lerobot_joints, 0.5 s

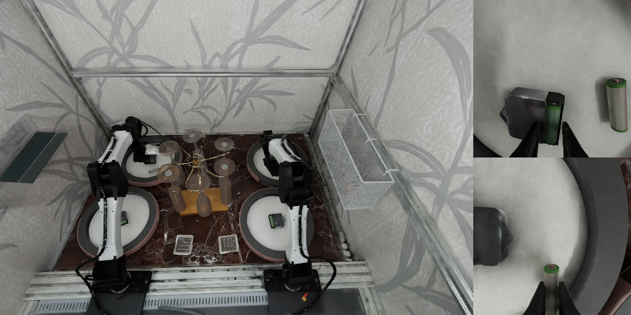R joints 7 131 107 -65 17 74, 450 -301 50, 6 -29 -96, -92 -38 6, 13. L joints 5 150 141 -72 4 85, 538 336 43, 17 -6 -98, -98 -16 -16, 24. Camera -139 -90 904, 63 -2 -78, -1 -100 1
{"right_j1.pos": 7.0, "right_j2.pos": 130.7, "right_j3.pos": 107.4, "right_j4.pos": -65.1, "right_j5.pos": 17.2, "right_j6.pos": 73.8, "right_grip.pos": 14, "left_j1.pos": 4.8, "left_j2.pos": 150.0, "left_j3.pos": 141.4, "left_j4.pos": -72.1, "left_j5.pos": 4.3, "left_j6.pos": 85.5, "left_grip.pos": 25}

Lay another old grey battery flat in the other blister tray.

{"right_j1.pos": 17.4, "right_j2.pos": 86.0, "right_j3.pos": 61.5, "right_j4.pos": -44.8, "right_j5.pos": 11.2, "right_j6.pos": 27.6, "right_grip.pos": 0, "left_j1.pos": 4.9, "left_j2.pos": 147.4, "left_j3.pos": 140.1, "left_j4.pos": -71.7, "left_j5.pos": 4.5, "left_j6.pos": 85.6, "left_grip.pos": 31}
